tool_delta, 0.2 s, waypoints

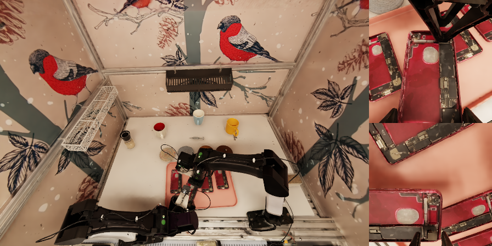R 29 770 292, -7 100 3, 42 0 91, 21. L -27 783 205, 28 70 66, 91 1 -40, 66. Camera 863, -3 74 67, 100 4 0

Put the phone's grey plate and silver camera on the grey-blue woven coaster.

R499500499500500500491 L500500500500500500460
